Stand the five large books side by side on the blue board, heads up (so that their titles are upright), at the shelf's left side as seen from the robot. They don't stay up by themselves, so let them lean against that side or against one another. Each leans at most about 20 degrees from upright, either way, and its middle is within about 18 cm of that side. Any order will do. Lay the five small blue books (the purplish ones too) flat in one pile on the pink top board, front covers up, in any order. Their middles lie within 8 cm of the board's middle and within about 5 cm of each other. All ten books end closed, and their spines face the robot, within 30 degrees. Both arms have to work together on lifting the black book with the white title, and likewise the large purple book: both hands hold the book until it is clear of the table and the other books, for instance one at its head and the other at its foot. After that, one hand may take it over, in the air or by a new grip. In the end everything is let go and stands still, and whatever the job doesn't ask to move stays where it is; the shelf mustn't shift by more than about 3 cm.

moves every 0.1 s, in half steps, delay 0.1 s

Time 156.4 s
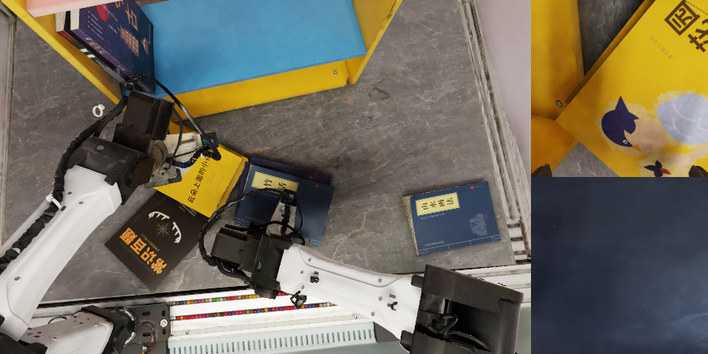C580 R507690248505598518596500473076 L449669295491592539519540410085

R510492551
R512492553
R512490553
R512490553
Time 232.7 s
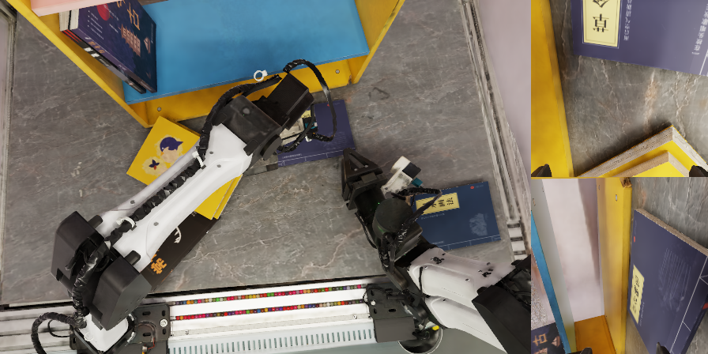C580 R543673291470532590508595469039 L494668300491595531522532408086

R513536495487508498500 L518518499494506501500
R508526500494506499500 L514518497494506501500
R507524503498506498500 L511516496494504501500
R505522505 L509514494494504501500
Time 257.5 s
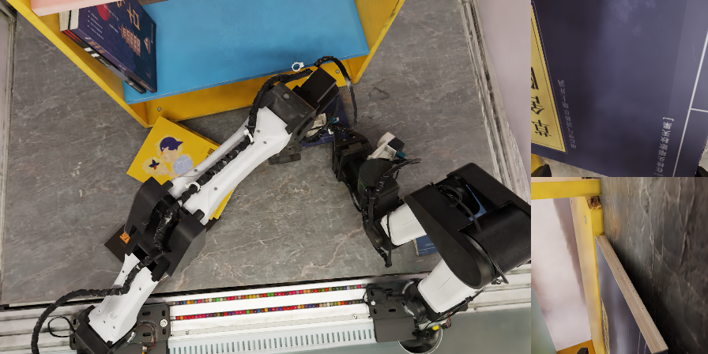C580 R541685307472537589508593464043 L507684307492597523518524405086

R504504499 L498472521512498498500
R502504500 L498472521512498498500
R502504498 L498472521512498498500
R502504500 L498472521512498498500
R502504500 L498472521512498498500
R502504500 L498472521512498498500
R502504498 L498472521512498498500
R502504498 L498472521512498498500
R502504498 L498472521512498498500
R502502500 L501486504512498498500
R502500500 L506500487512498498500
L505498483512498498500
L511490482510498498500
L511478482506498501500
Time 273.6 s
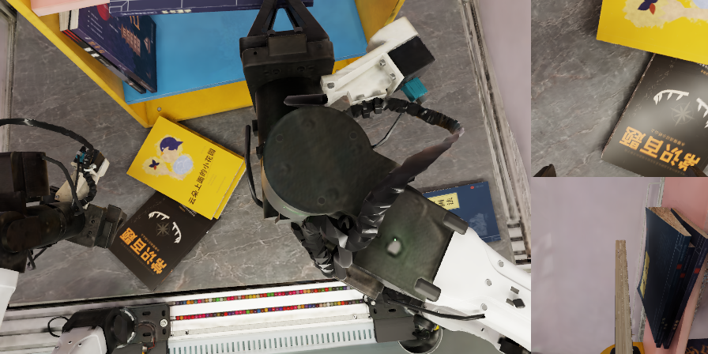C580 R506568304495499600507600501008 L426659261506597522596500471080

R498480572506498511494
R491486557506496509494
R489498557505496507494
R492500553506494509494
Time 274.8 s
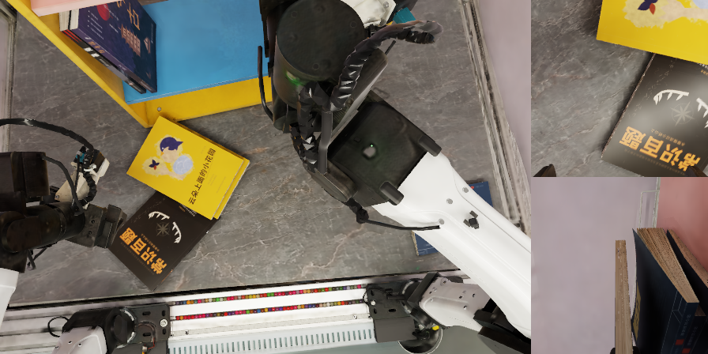C580 R507576324495499600504600501007 L426659261506597522596500471080

R497506507505500507494
R499504506503502507494
R501504504503502506494
R500502502503502506494
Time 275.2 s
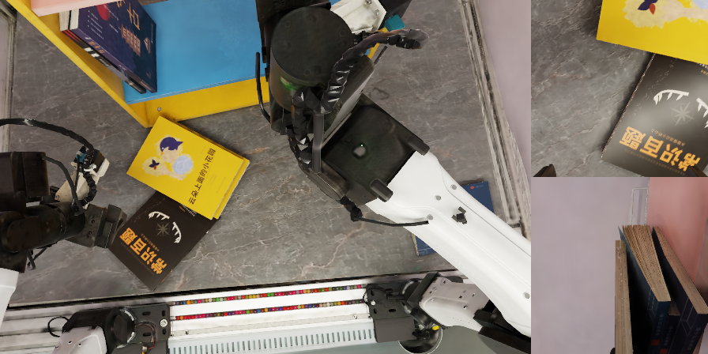C580 R507579324494500600504600501007 L426659261506597522596500471080

R500500502503502506494
R502494502503502506494
R502488502503502506494
R502488502503502506494
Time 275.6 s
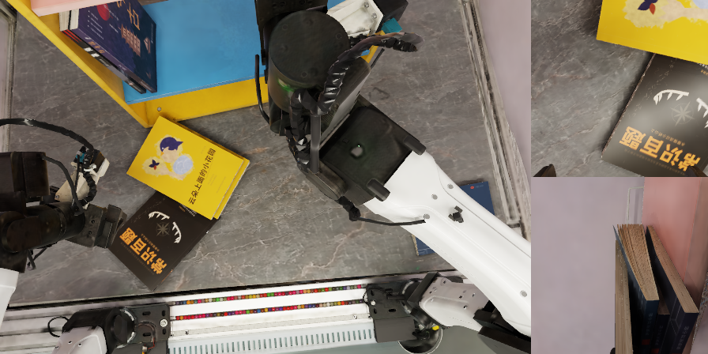C580 R507580325494500600504600500007 L426659261506597522596500471080

R502490502505502505494
R502488502505502505494
R502490502505502503494
R502492502
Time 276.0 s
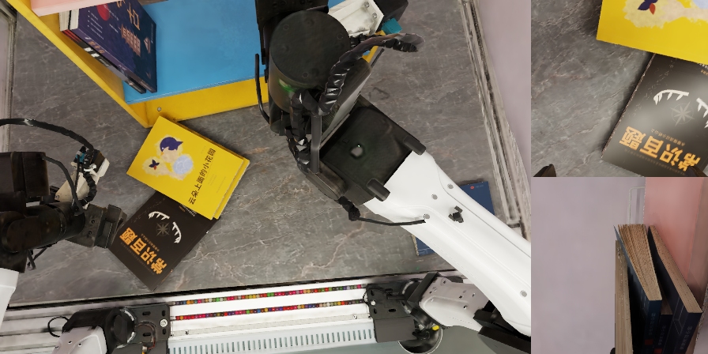C580 R507579325494499600502600501007 L426659261506597522596500471080

R502496502
hold
hold
hold
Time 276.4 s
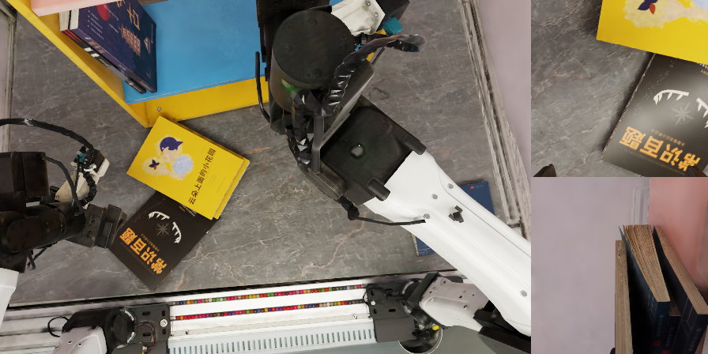C580 R507578325494498600501600502007 L426659261506597522596500471080

hold
hold
hold
R500512500494500499494
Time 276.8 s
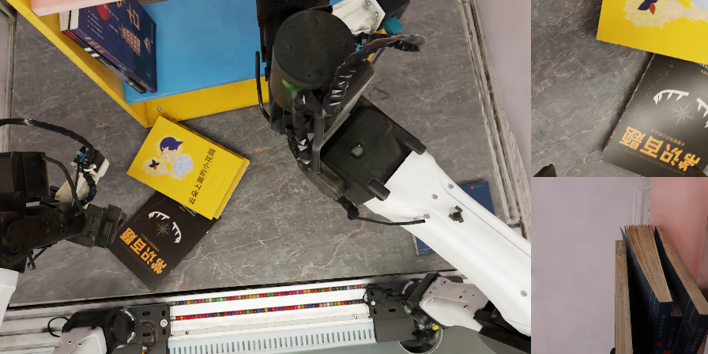C580 R507578325494498600501600502007 L426659261506597522596500471080

R500520502490500500494
R500524502488500500494
R500526502486500501494
R500516500488500500514
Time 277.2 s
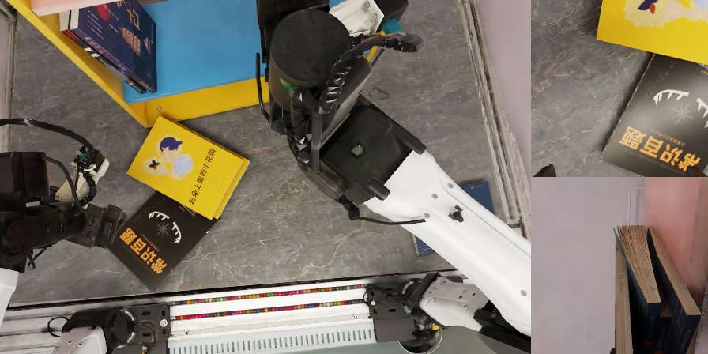C580 R507580325495500600502600500007 L426659261506597522596500471080

R500506500490500500510
R500502500490500500517
R500504500489500498508
R499508496487500496513
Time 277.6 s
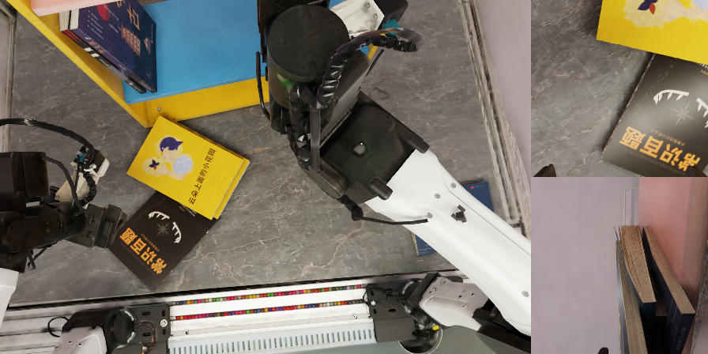C580 R507580325495502600500600498023 L426659261506597522596500471080

R499512494485500497509
R498514490487500496509
R497516486489500496500
R499522486491500494506
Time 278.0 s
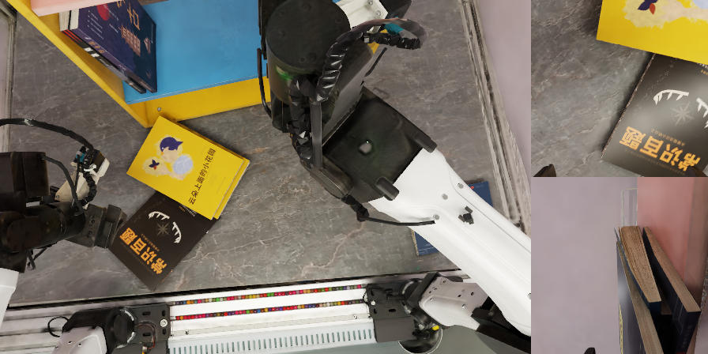C580 R507580325495505600499600495036 L426659261506597522596500471080

R501522484493500495500
R499520472493500495500
R498518460493500495500
R501502445
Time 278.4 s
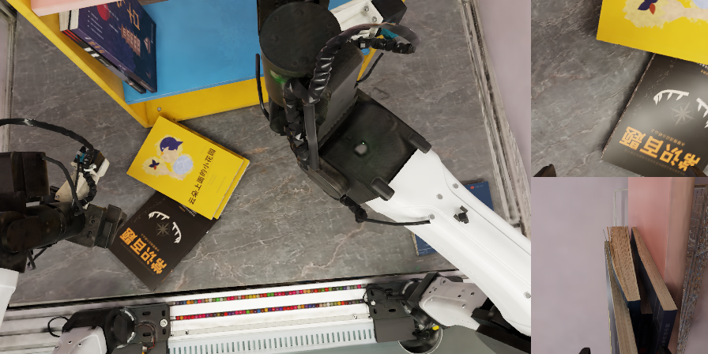C580 R506583323495507600501600493041 L426659261506597522596500471080

R509494441
R514492446
R515498460
R510504467493502495489
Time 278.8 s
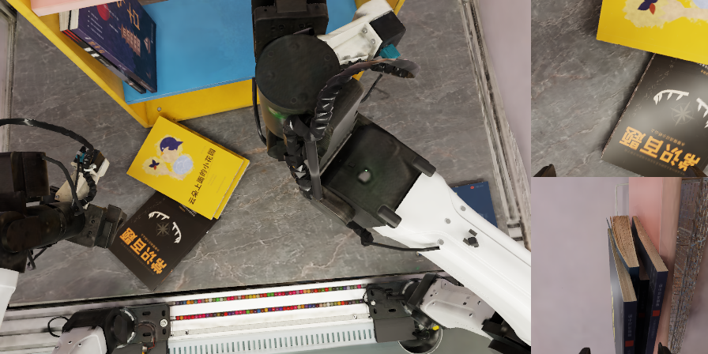C580 R506580317494506600499600494041 L426659261506597522596500471080

R508508470493502495489
R506510468491500494493
R508506466491500496500
R510506467491502496500
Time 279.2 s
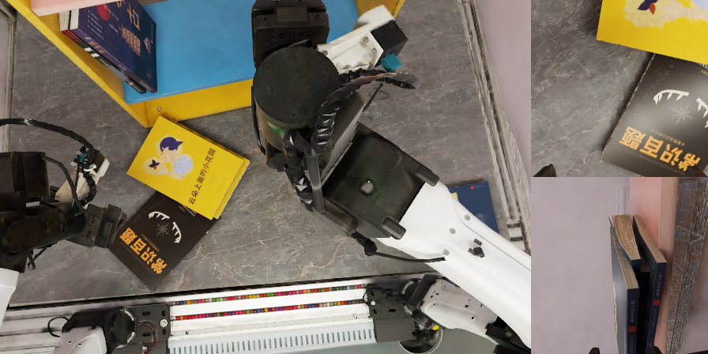C580 R506580315495506600499600493030 L426659261506597522596500471080

R510504467493502495500
R511504471493502495500
R512502477493500495500
R513504481495500495500
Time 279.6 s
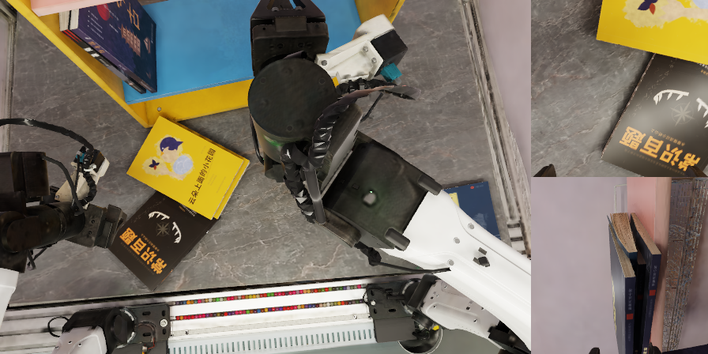C580 R506580312495508600499600492030 L426659261506597522596500471080

R511504484495500495500
R509504486495500495500
R508506486495500493500
R506506487495500495500
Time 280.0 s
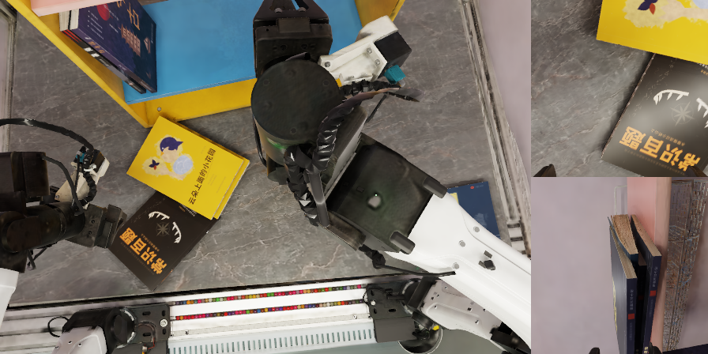C580 R507580311495508600500600492030 L426659261506597522596500471080

R504506491495500495500
R503504495
R502504500
hold
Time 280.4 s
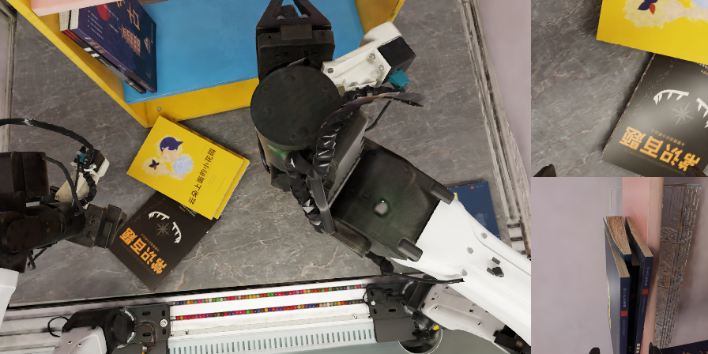C580 R507581310495511599502599490030 L426659261506597522596500471080

R500496500
R500494500
R500494500
R500494500
R500494502
R500494500
R500494500
R500494502
R500496502
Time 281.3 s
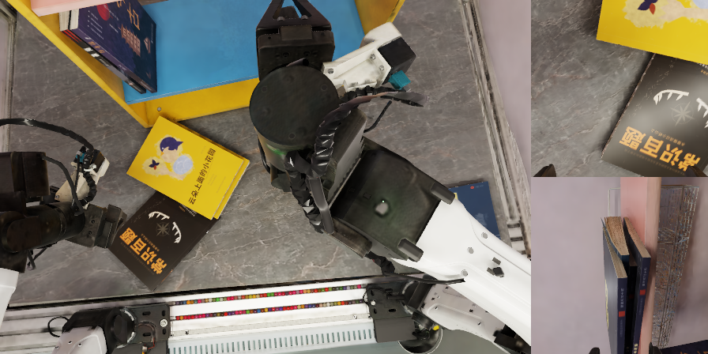C580 R507581310495511599502599489030 L426659261506597522596500471080

hold
hold
hold
R470504512500494502488
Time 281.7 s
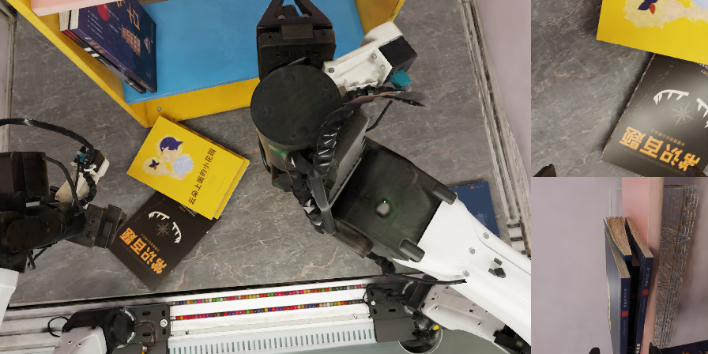C580 R507581310495511599502599489030 L426659261506597522596500471080

R445508519498490502488
R441510522498488502493
R431524522496486499490
R432528519496484499490
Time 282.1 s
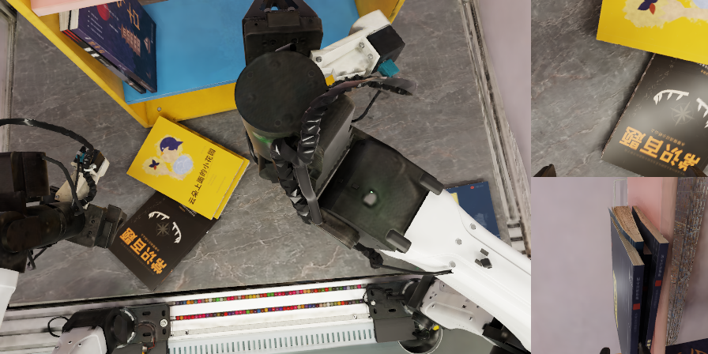C580 R503580312493510599500600490016 L426659261506597522596500471080

R434522517496484501495
R440522514496486499500
R453520509498488498500
R466518513498490498500
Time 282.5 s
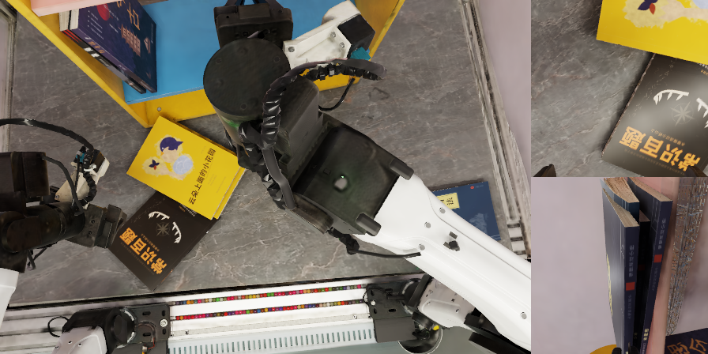C580 R496581315489511599500599489006 L426659261506597522596500471080

R477516517497492496500
R480514522498494498500
R482514524497496496500
R485520527497496496500
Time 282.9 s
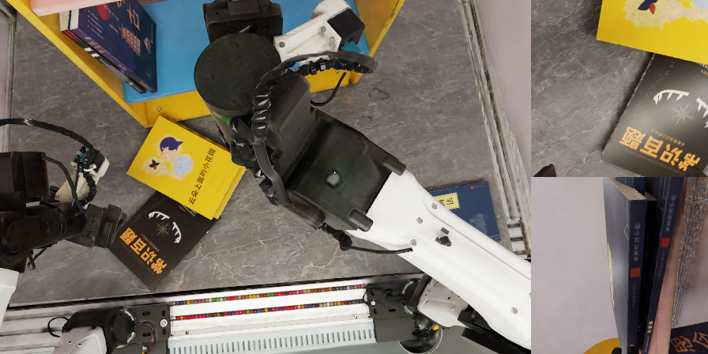C580 R494580315486510598499599490006 L426659261506597522596500471080

R487522529497496494500
R489524527497496494500
R488520521497496494500
R487518515497496494500
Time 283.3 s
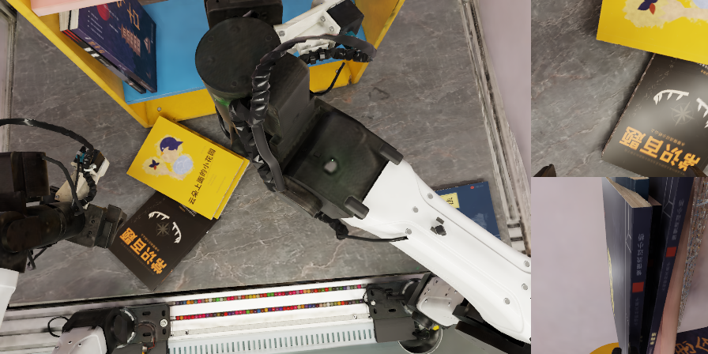C580 R494581319486510598499599489006 L426659261506597522596500471080

R486516511497496494500
R488520511497496494500
R488524511497498493500
R488526511497498493500
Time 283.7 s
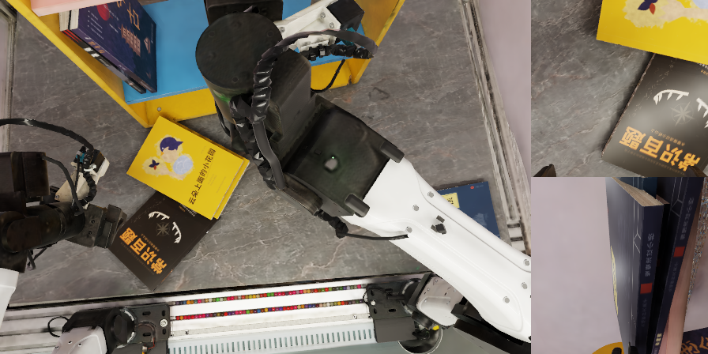C580 R493580319485510598498599490006 L426659261506597522596500471080

R490524510497498493500
R493516505497498494500
R498506502
hold
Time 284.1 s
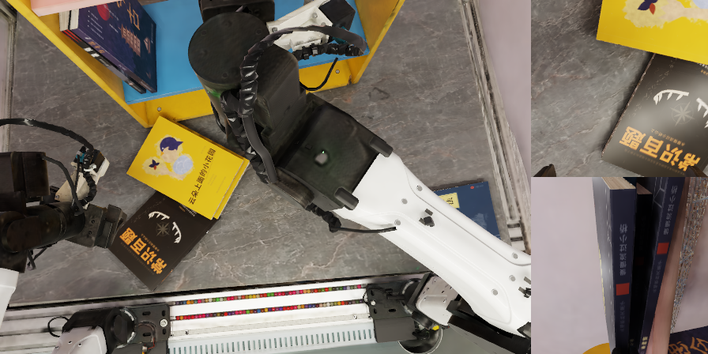C580 R492583320485512598501599488006 L426659261506597522596500471080

hold
hold
hold
R500494502
R501490504
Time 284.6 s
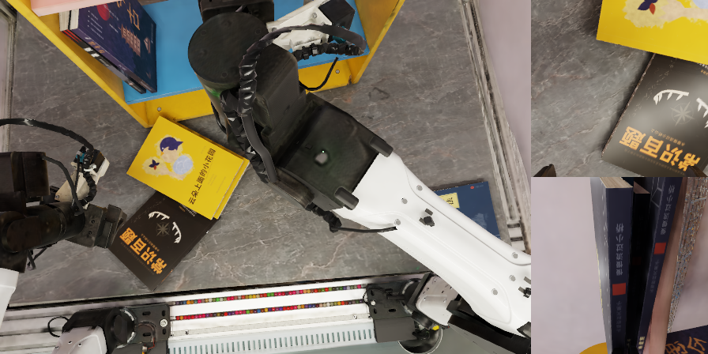C580 R492583320485512598502599488006 L426659261506597522596500471080

R500492512
R500498520
R499504525
R499506527
